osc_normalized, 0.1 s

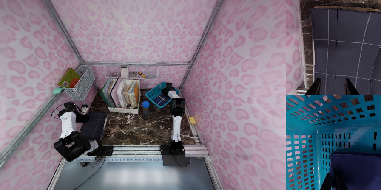R 621 -320 44, 63 11 -77, -62 -51 -59, 9. L 212 445 153, 23 8 -97, 0 -100 -8, 37. Camera -120 -58 884, 64 0 -76, -1 -100 -1

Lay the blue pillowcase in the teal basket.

[0.011, 0.009, -0.012, 0.000, 0.000, 0.000, 1.00, 0.000, 0.000, 0.000, 0.000, 0.000, 0.000, 0.20]
